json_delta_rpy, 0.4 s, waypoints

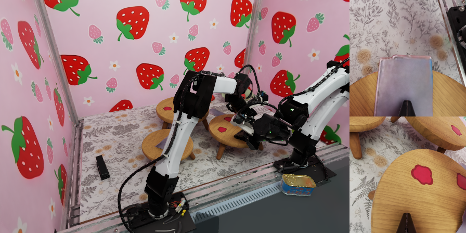R 124 -76 123, 78 32 -53, 57 -72 40, 0. L 188 -195 129, -11 -61 -79, -98 18 1, 0. Camera -410 397 612, 81 -30 -51, -35 -94 -1

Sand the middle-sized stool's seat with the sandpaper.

{"right": {"position": {"x": -3.8, "y": -1.7, "z": -8.8}, "rotation": {"roll": -1.6, "pitch": 1.6, "yaw": 1.0}}, "left": {"position": {"x": 3.6, "y": 12.7, "z": -18.0}, "rotation": {"roll": 4.0, "pitch": -0.2, "yaw": 1.7}}}
